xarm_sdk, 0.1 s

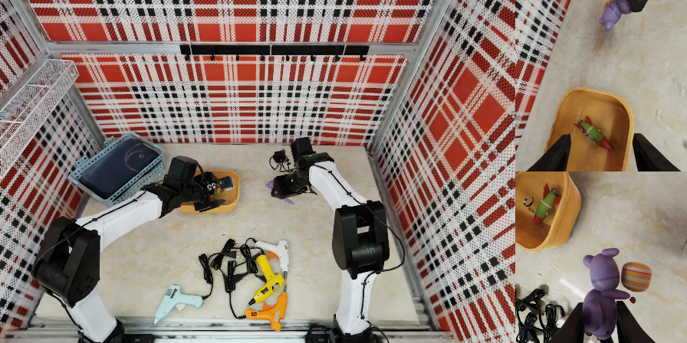R 431 -144 119, 22 44 -87, 44 -84 -31, 27. L 417 48 144, 50 -56 -66, -86 -24 -45, 58. Camera -116 -71 894, 64 -1 -77, 0 -100 1
right.set_servo_cartesian([430.9, -143.8, 118.9, -160.5, -22.5, 20.1])
right.set_gripper_position(263)
left.set_servo_cartesian([417.3, 48.1, 144.5, -145.4, -36.8, -96.9])
left.set_gripper_position(560)

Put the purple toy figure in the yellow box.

right.set_servo_cartesian([405.5, -98.4, 139.6, -154.5, -23.8, 29.9])
right.set_gripper_position(0)
left.set_servo_cartesian([411.8, 39.7, 168.4, -133.8, -34.0, -116.2])
left.set_gripper_position(568)
